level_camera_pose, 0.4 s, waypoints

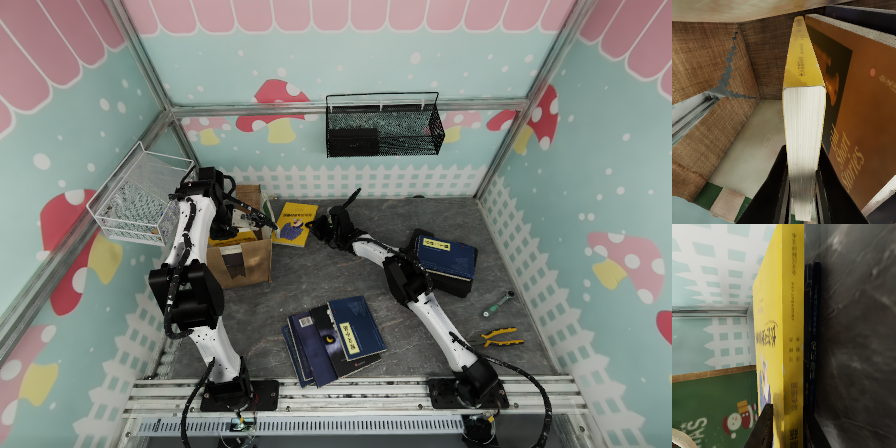R -107 860 700, -78 39 49, 39 92 -10, 19. L -329 687 536, -7 96 26, 16 27 -95, 13. Camera 890, 0 77 64, 100 0 0
R473715425422539549539592490019 L418672384493596526516527405013

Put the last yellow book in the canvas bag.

R478694419422541547541590488000 L418675381495598520517520403027
